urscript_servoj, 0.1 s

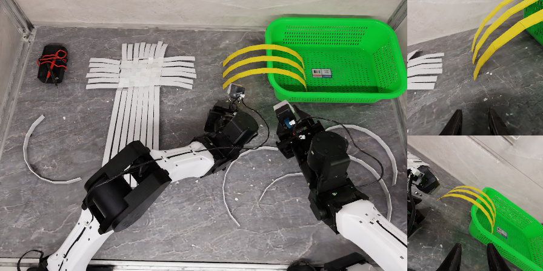R joints 18 69 24 29 7 -27, 361 -208 171, 94 18 -28, 30 -83 48, 28. L joints -50 136 86 15 -43 -13, 454 -67 43, 91 -2 -42, -11 -97 -20, 29. Camera 4 -2 859, 40 -1 -92, 0 -100 1
servoj([0.3176, 1.2069, 0.4103, 0.5109, 0.1257, -0.4778]) # right
rq_move(173) # right
servoj([-0.8802, 2.3804, 1.4970, 0.2629, -0.7574, -0.2248]) # left
rq_move(171) # left

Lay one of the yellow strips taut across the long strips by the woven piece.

rq_move(175) # right
servoj([-0.8782, 2.5382, 1.6259, 0.4589, -0.8707, -0.0952]) # left
rq_move(174) # left
